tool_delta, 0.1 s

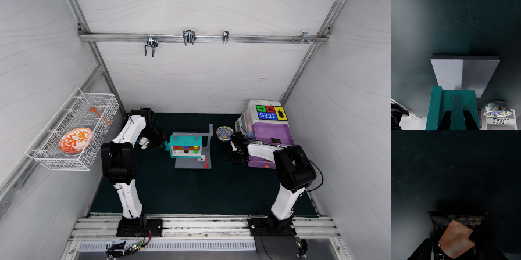R 250 850 485, -3 96 29, 99 0 11, 54. L -164 721 487, 42 91 -2, 0 2 100, 10. Camera 865, 1 76 64, 100 -1 0

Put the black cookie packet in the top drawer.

R502499500500501500495 L500500500500500500490
